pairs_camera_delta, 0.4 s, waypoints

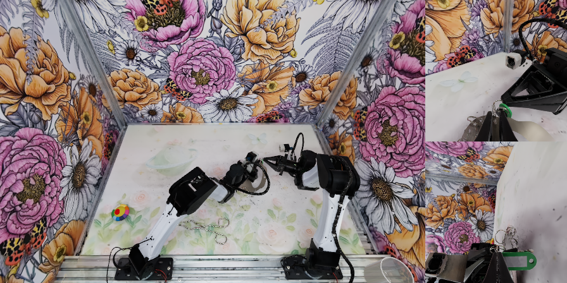R 255 88 991, -91 -26 32, 12 58 81, 1. L 208 94 977, 70 -49 51, 71 54 -46, 9. Camera 886, 0 -65 -76

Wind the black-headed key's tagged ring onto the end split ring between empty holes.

R: position x=-1 y=-4 z=-6 rotation rx=+8.4 ry=+4.7 rz=-8.9 grip=-1 | L: position x=-2 y=-1 z=+1 rotation rx=+0.0 ry=+0.2 rz=-0.5 grip=+1
